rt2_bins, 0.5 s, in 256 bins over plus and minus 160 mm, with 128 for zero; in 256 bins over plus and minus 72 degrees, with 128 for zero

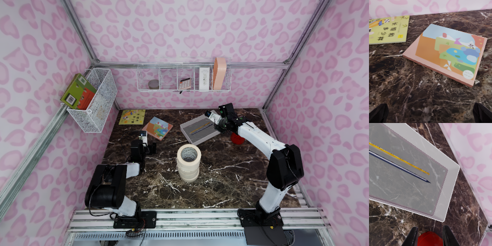R 468 -145 164, 65 10 -75, 67 -53 51, 26. L 398 292 74, 89 -1 -46, -4 -100 -6, 92. Camera -106 63 879, 63 0 -78, -1 -100 -1

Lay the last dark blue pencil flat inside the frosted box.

0 128 53 121 157 127 69 178 128 128 128 128 128 128 0
